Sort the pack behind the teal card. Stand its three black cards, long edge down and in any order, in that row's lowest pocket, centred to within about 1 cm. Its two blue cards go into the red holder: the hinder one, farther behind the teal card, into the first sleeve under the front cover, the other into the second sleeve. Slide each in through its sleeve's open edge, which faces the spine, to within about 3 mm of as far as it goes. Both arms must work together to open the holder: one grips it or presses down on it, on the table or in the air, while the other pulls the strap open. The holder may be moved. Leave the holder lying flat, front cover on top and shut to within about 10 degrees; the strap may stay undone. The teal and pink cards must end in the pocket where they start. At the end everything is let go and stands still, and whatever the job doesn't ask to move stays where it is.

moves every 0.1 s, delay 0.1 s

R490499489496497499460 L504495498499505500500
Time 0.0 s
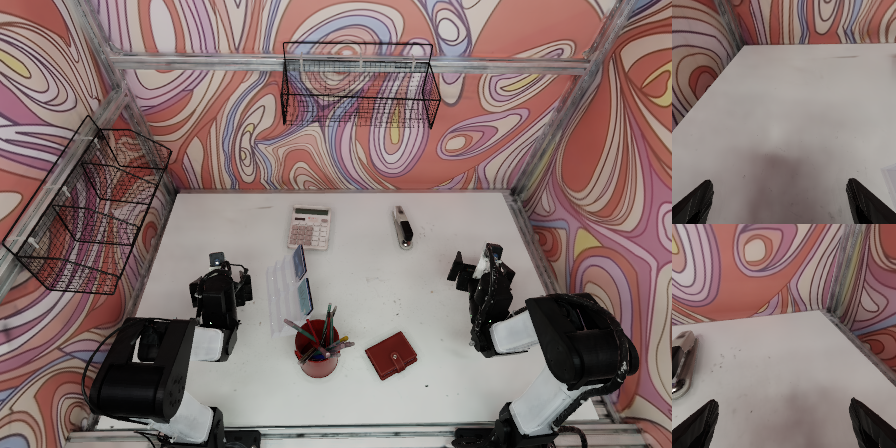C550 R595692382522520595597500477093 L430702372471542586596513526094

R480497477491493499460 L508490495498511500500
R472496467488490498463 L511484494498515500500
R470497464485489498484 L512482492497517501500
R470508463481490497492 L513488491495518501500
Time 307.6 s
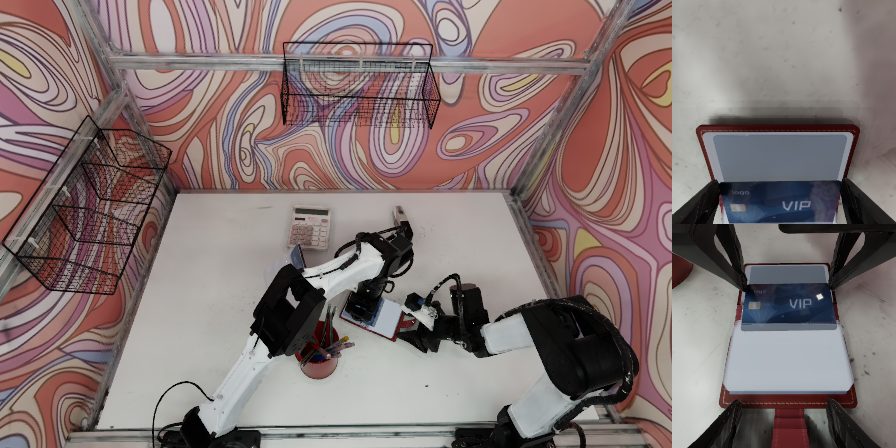C550 R545718347427560532541501591060 L521717359489599505540500592085

R497501503 L519502492498500495500
R497501504 L521502491497501494500
R497501503 L523502491497501493500
R497501503 L523502491497501493500
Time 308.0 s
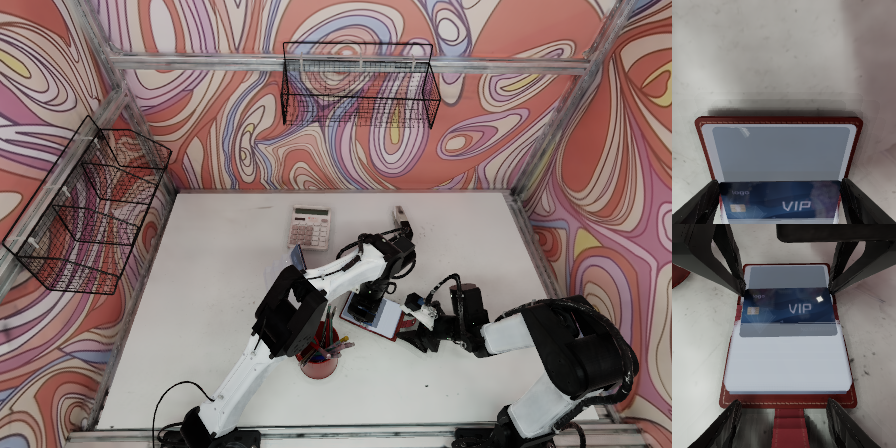C550 R545718347427560532541501591060 L522717358489599504540500592085

R497501503 L521501492497500493500
R497501503 L520501492497500493500
R497501503 L520501492497500493500
R497501503 L520502492497501493500
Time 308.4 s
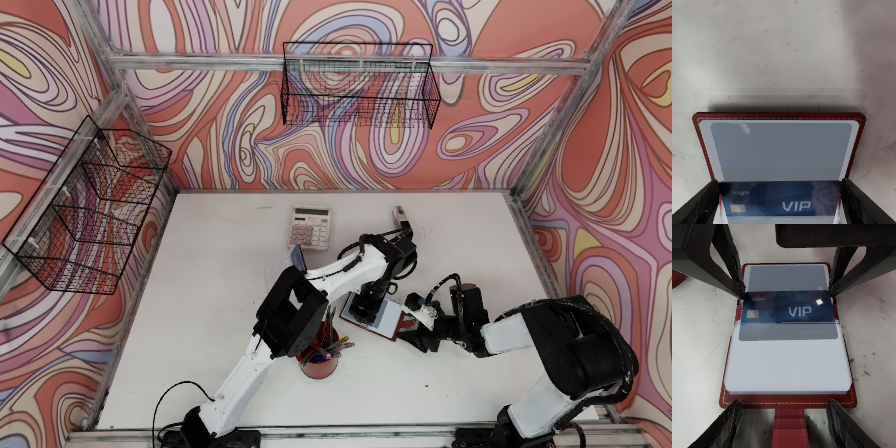C550 R545718347427560532541502591060 L523717358489599504540500592085

R497501503 L520501492497501493500
R498501503 L520501492497501493500
R497501503 L519501492498501494500
R497501503 L515501494498501495500
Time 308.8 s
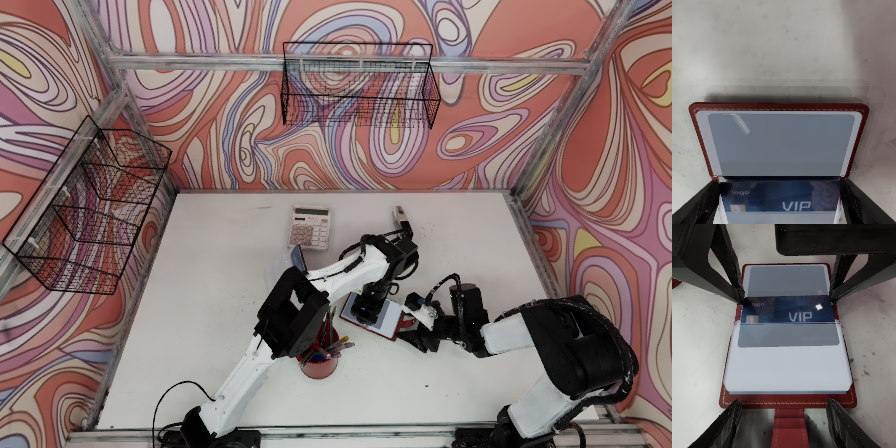C550 R545718347427560532542502591060 L524717357491599504540500592085

R498501503 L505500499
R498501503 L497500504
R498501503 L497500503
R503497501 L497500503500499500514
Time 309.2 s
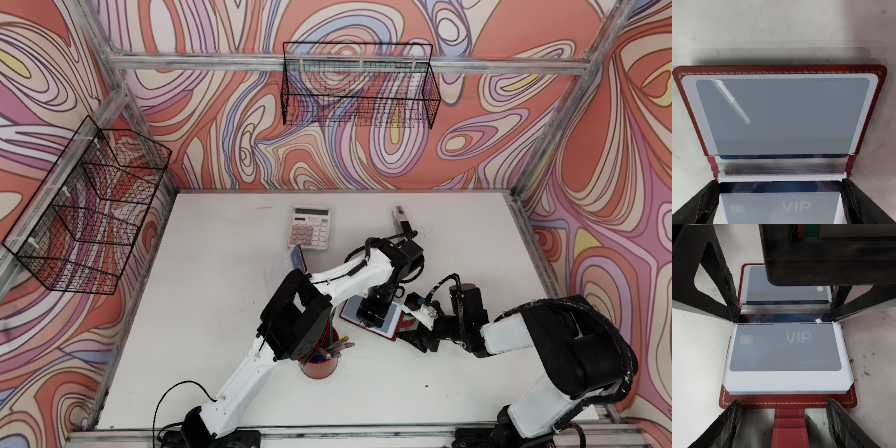C550 R545718347427560533542502591060 L529718355495600502541500591085

R509493499502499499500 L497500503500499500510
R520485494 L498493503500503500507
R528477490 L497486503501507501500
R533471496502498498500 L497486504501515502500
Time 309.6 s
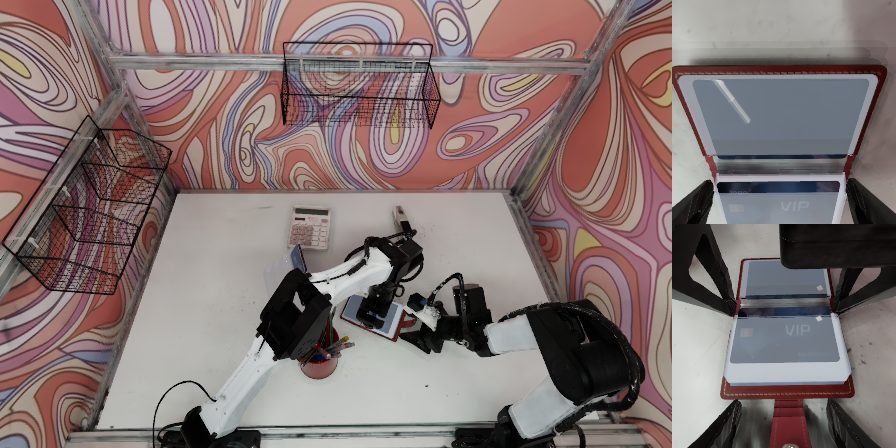C550 R549717346429562533543501590060 L530717355498600500541500591093

R532473498499496496500 L495489503501521503500
R521481499498495497500 L491494501501518505500
R521481503497494496500 L490497501501520506500
R523481504496494494500 L490498501501521506500
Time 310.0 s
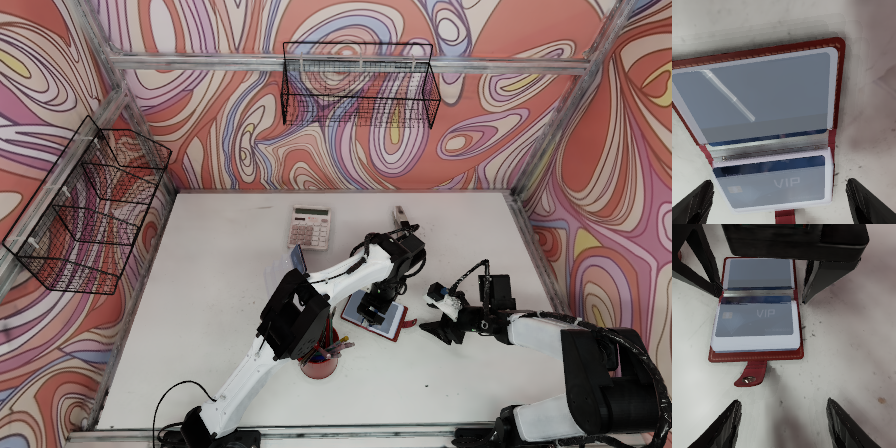C550 R559710349432565536546499589060 L532714355501600501553499585093

R520481507497495495500 L490497502501519505500
R524481510497496494500 L491496503501520505500
R527486507494496492500 L492495503501522505500
R525489506495497493500 L492496503501520505500
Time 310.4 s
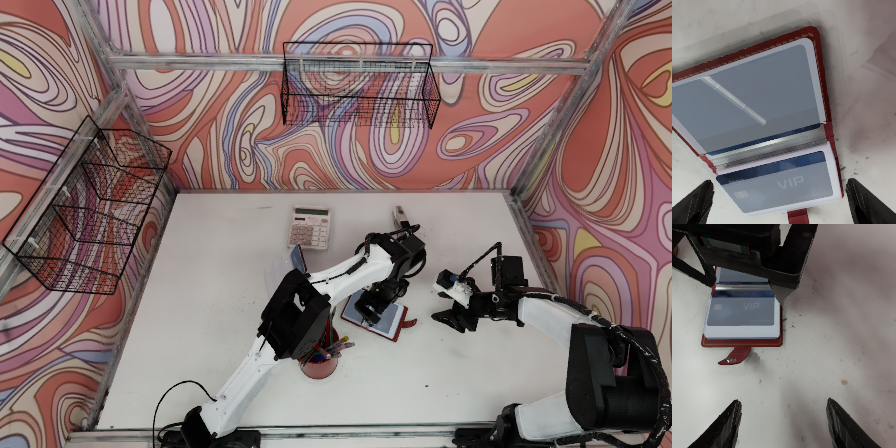C550 R567704353436570531543499590060 L532715355501600500568499573093

R527485509496497492500 L491496502501521505500
R527486508495497491500 L491497502501522505500
R525487508495498492500 L491496503502519505500
R517492503497498495500 L492496503502522504500
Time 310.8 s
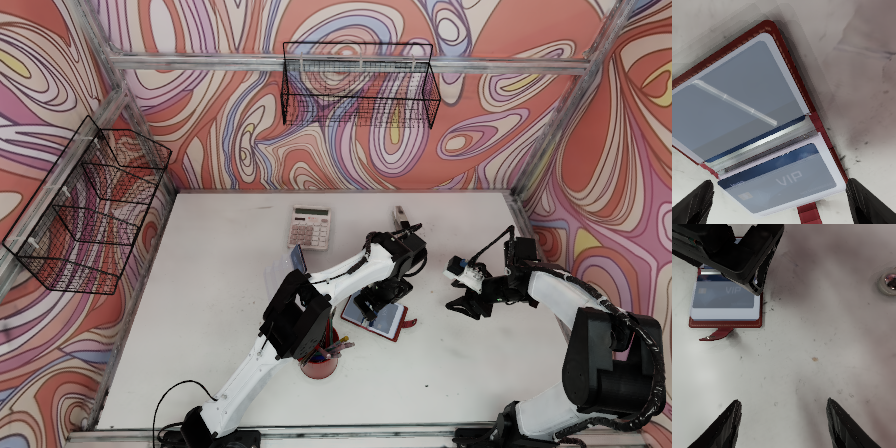C550 R575700359442577527542499591060 L533714355501600500580499560093

R508497495497498497500 L491496502502524504500
R503500494 L491496501502527504500
R502498498 L491495500502529504500
R502497501 L490495497502530504500
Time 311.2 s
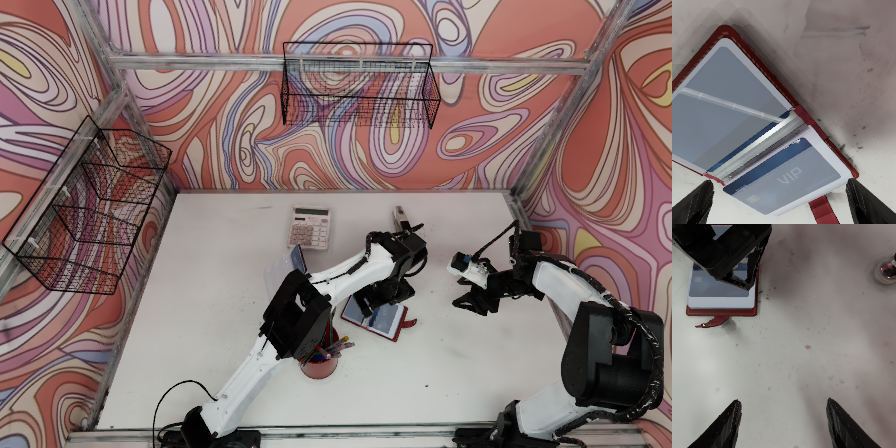C550 R578699358445580524541501591060 L533714355502600499591499541093

R501496503 L489495495502530504500
R501496503 L488494494502530504500
R501497503 L490489495503530502500
R501499501 L492485495504530501500
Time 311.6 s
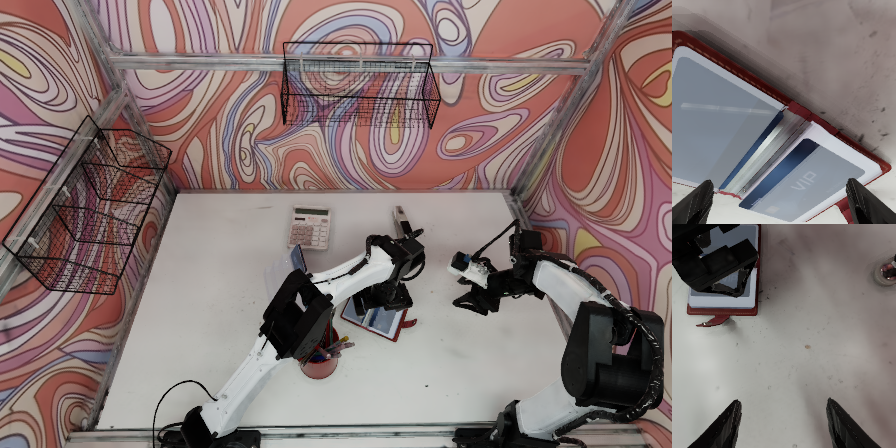C550 R578698358445580524540500592060 L531717353500600496599501516093

L491484493503531501500
L493485491504531501500
L495485490504531500500
L496485493504523500500
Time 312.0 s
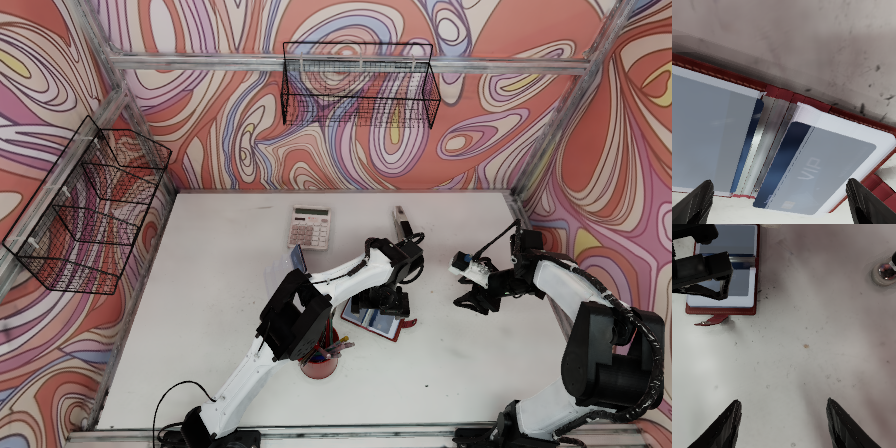C550 R578698359445580524540500592060 L530718351499600495599500490093

L499484495505519500500
L500485496505515500500
L501486494505514500500
L501487492504514500500
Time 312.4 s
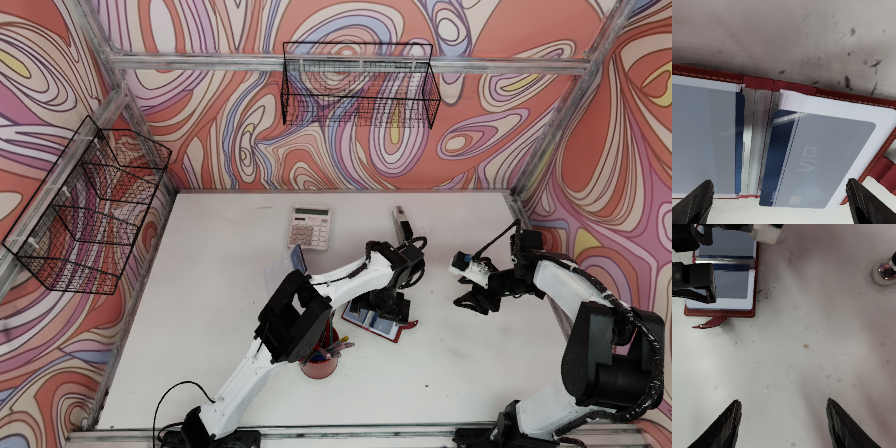C550 R578698359445580524540500592060 L531718349500600496597499474093

L501489491504514501500
L499489492504512501500
L497488497504508501500
L496487501504505501500
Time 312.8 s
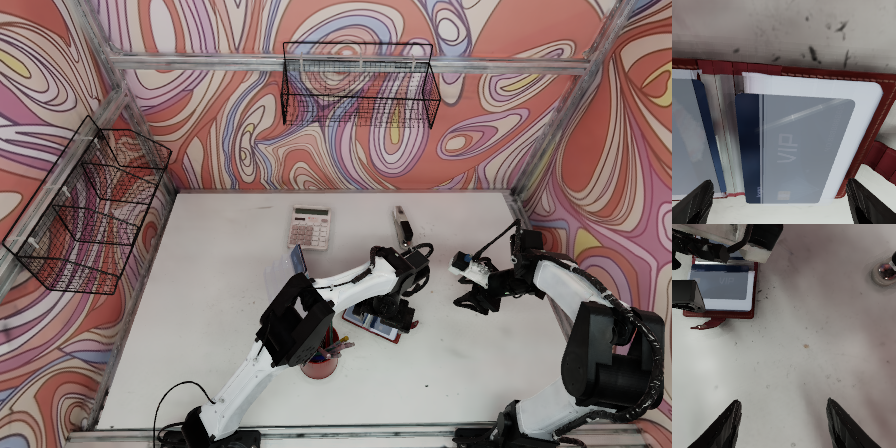C550 R578698359445580524540500592060 L532718345499600495593499464093

L495486503504504501500
L496486503505503500500
L496486503505503500500
L496486503505503500500
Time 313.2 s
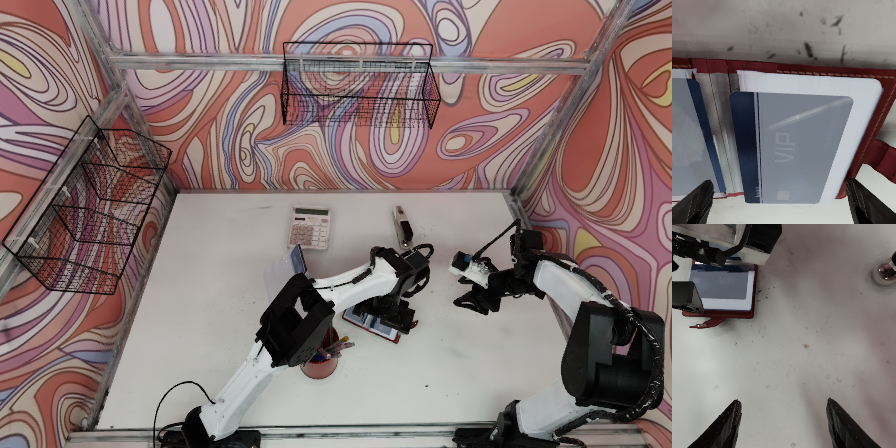C550 R578698359445580524540500592060 L532718345499600495593499462093

L496487503504502500500
L498488504504501500500
L498492503503501501500
L497497502
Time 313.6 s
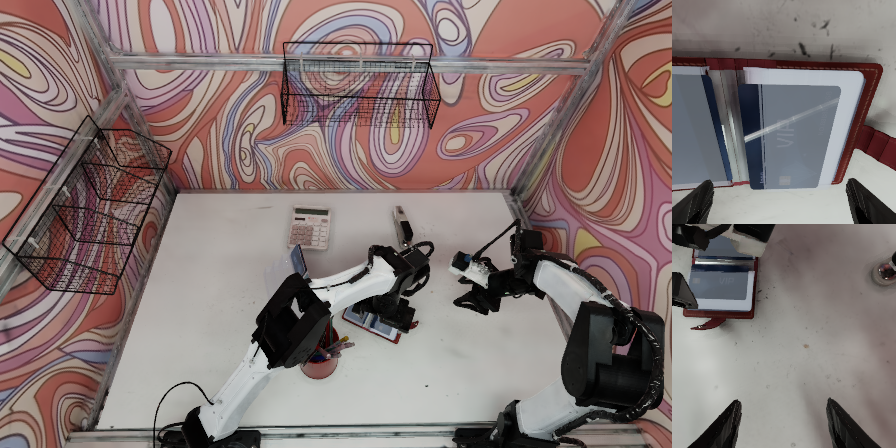C550 R578698359445580524540500592060 L532715345500600497592498460093

L497501500
L498501500
L498501499
hold
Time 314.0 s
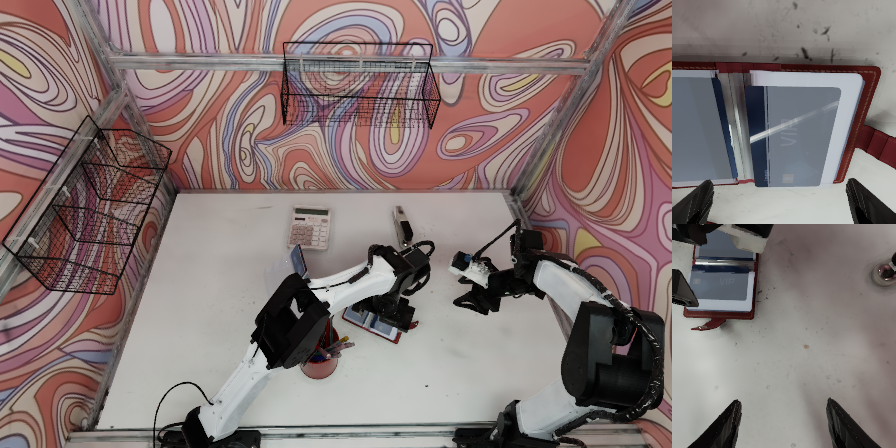C550 R578698359445580524540500592060 L532715346500600499592500460093

hold
hold
hold
L504502497500501501482
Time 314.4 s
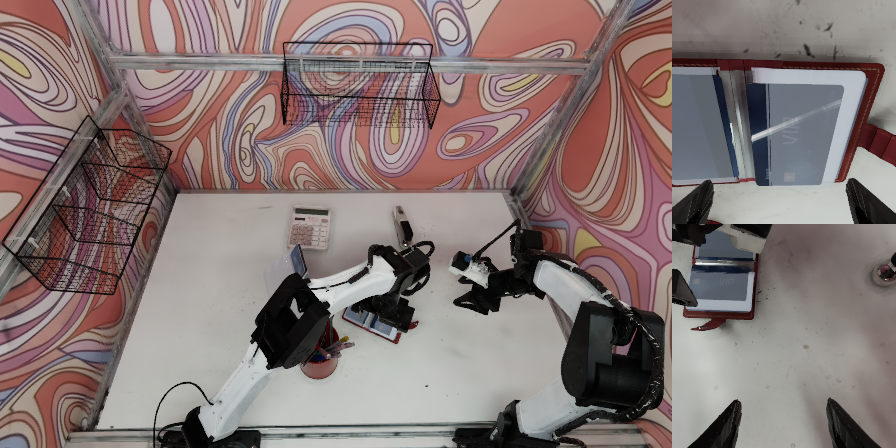C550 R578698359445580525540500592060 L531715346499600499592500460093

L506503495501502501482
L508504494501503502489
L508504496501503501500
L505506499
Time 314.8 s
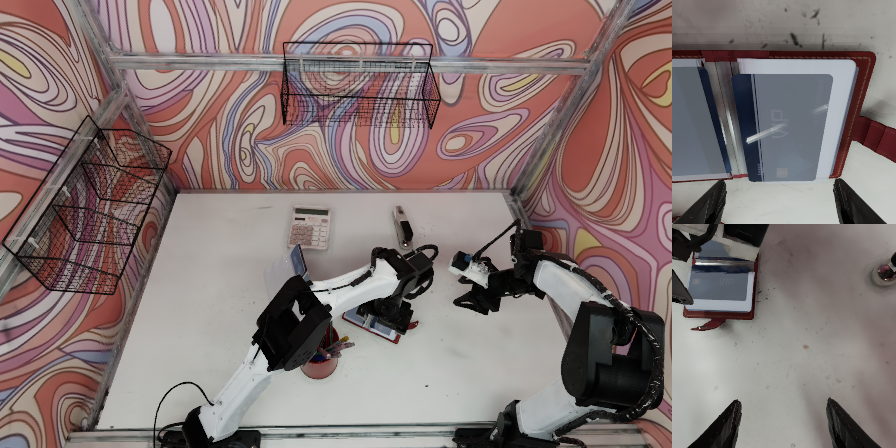C550 R578698359445580525540500592060 L532714344498600499590501457075

L503509502
L501511503
L502512503
L502513503
L501513503
L501514503
L500514502
L500514502
L500515502
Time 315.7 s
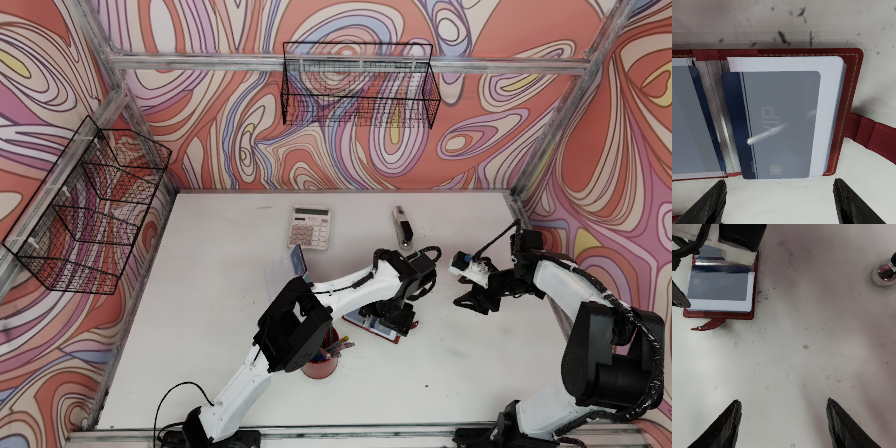C550 R578698359445580525540500592060 L533714343498600500590502456075

L500514502
L499514501
L498513501
L499508500
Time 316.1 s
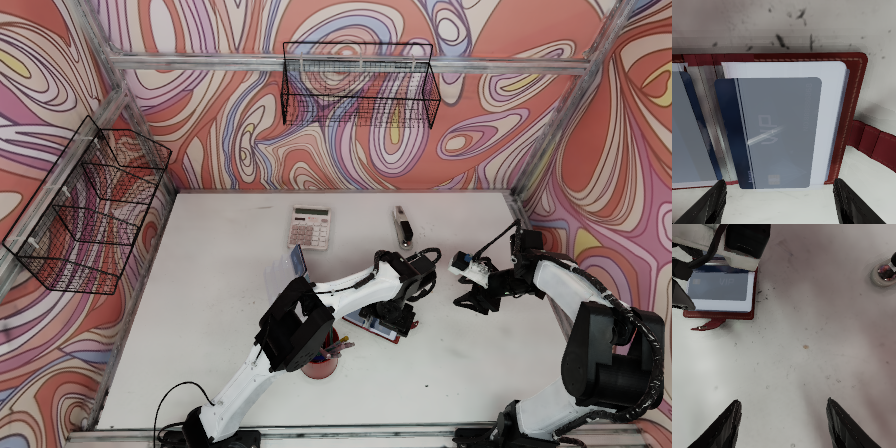C550 R578698359445580525540500592060 L533717344498600500590502456075

L500503501
hold
hold
hold
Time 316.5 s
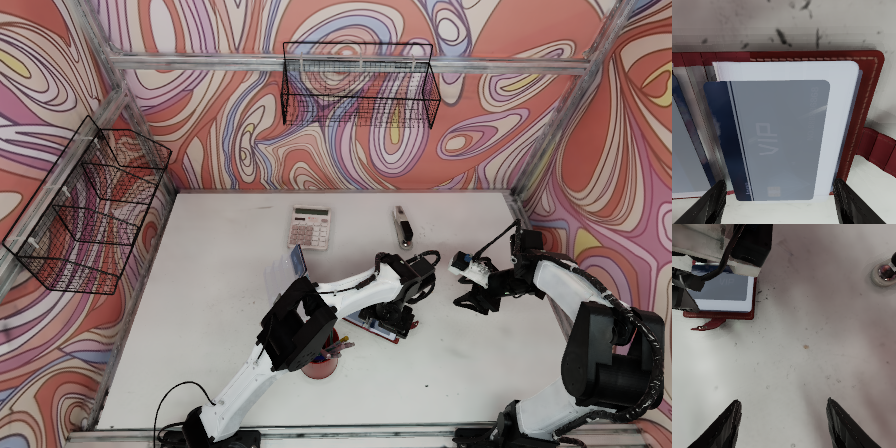C550 R578698359445580525540500592060 L533718344497600499590502456075

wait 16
L501496500
L501494500
L501495500
L500497500
L499498499
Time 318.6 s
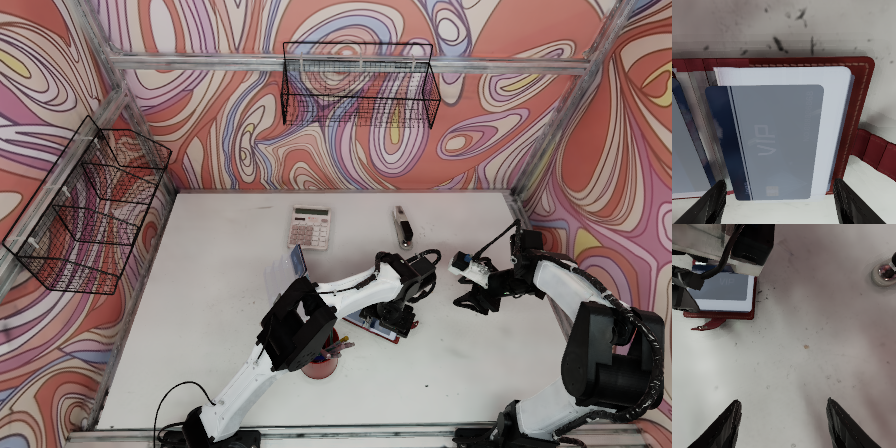C550 R578698359445580525540500592060 L534718344498600500590502456075

L499499499
hold
hold
L499500499
hold
hold
hold
hold
hold
L499498500
L499497500
L499498500
L499498499
L500499500
hold
L500500500
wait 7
L500500500500500500479
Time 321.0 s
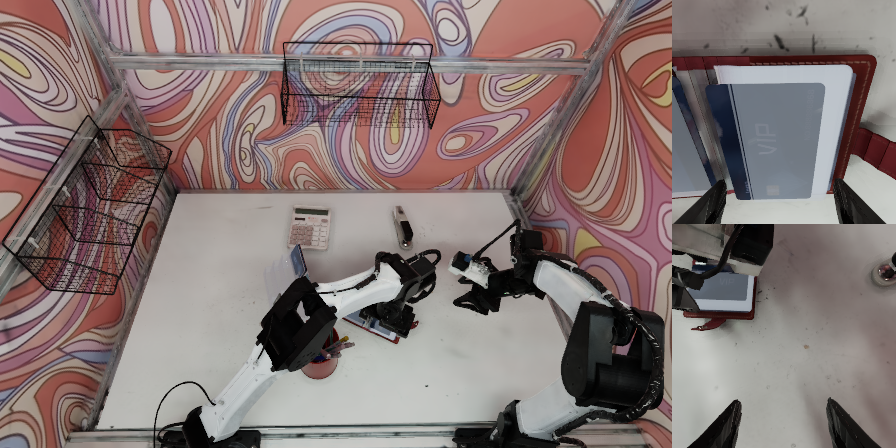C550 R578698359445580525540500592060 L534718344498600500590502456075

L500500500500500500479
L500500500500500500488
hold
hold
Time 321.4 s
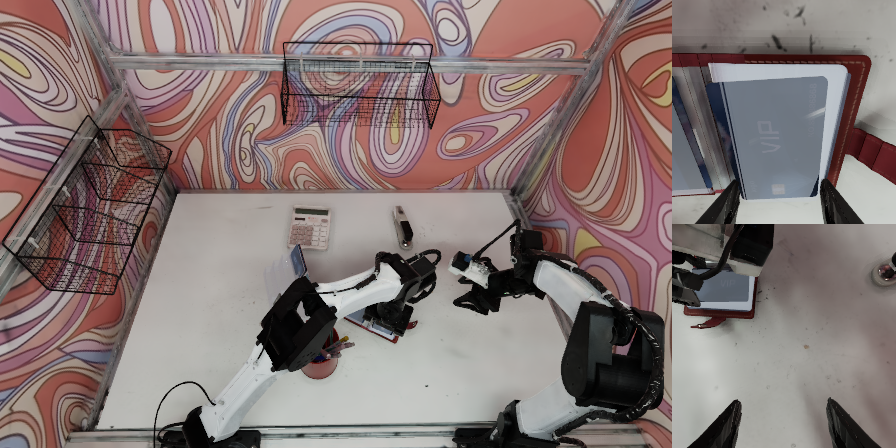C550 R578698359445580525540500592060 L534718344498600500590502456056

hold
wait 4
L499501500500500501513
L499500500500500501513
L499500500500500501508
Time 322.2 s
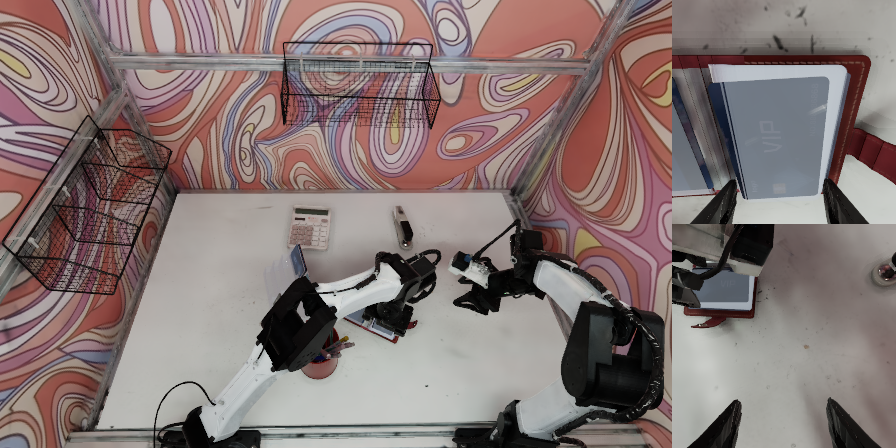C550 R578698359445580525540500592060 L534718344498600500590502456061

hold
hold
hold
L503499503
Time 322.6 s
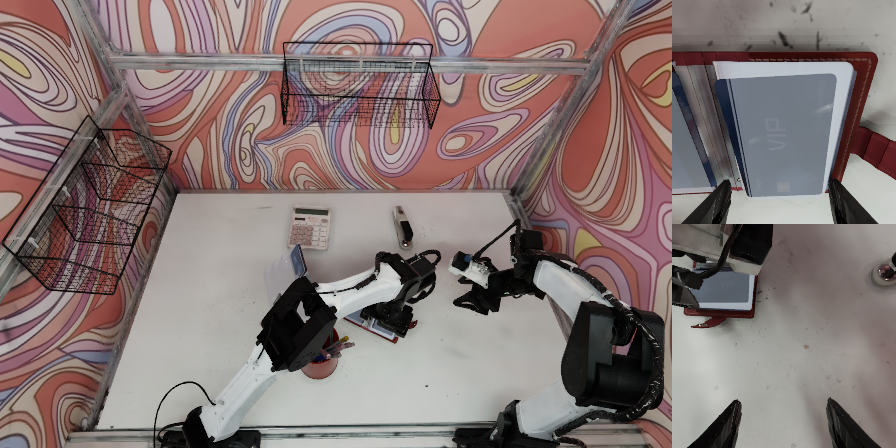C550 R578698359445580525540500592060 L533718344497600500590503456068

L504498505
L507499512
L506501515
L504503515
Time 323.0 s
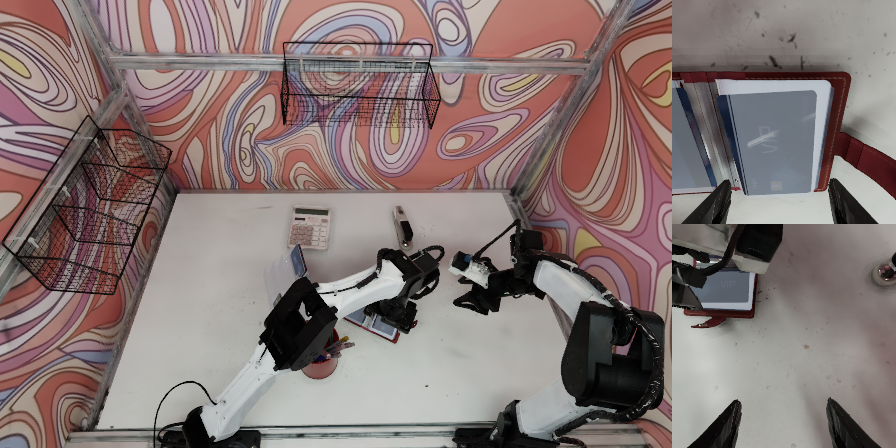C550 R578698359445580525540500592060 L536716346499600501590502456068

L499504513
L496504511498500502500
L497504509
L497504508
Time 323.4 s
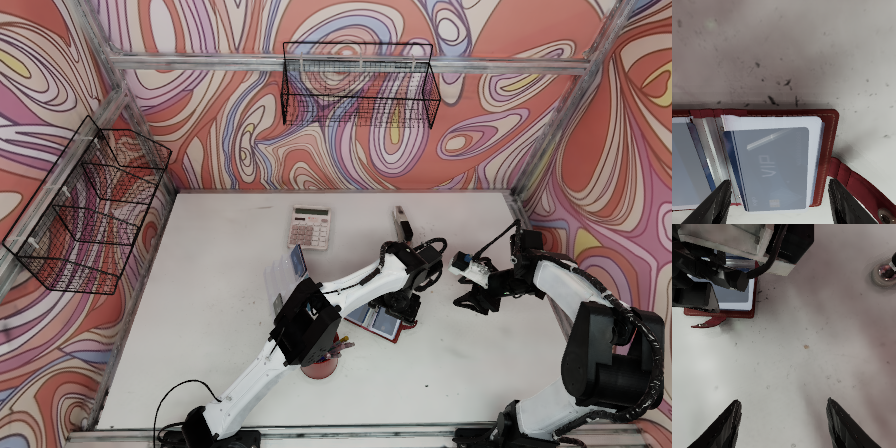C550 R578698359445580525540500592060 L538716351499600501590502456068

L499504508
L498505506
L496506503
L495507501498500502500
